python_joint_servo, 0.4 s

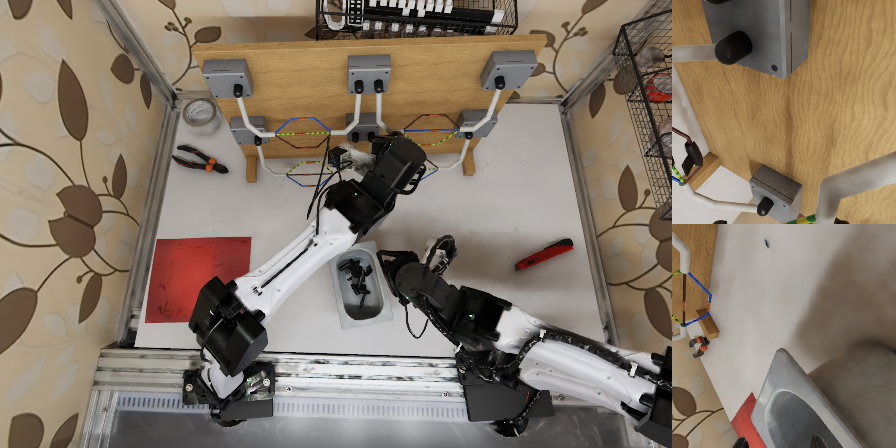R joints 57 69 38 -11 19 107, 229 -51 138, 64 41 -65, -56 -32 -76, 27. L joints -49 115 103 -23 -23 -114, 433 -81 249, 80 -31 -51, 52 -4 85, 46. Camera 66 55 886, 32 -1 -95, -6 -100 -1
right.servo_j([0.990, 1.197, 0.655, -0.196, 0.334, 1.869])
right.gripper.move(0.027)
left.servo_j([-0.855, 1.999, 1.797, -0.398, -0.406, -1.981])
left.gripper.move(0.046)

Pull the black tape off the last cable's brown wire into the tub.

right.servo_j([0.497, 1.200, 0.620, 0.048, 0.008, 1.703])
left.servo_j([-0.897, 1.909, 1.325, 0.019, -0.480, -2.019])
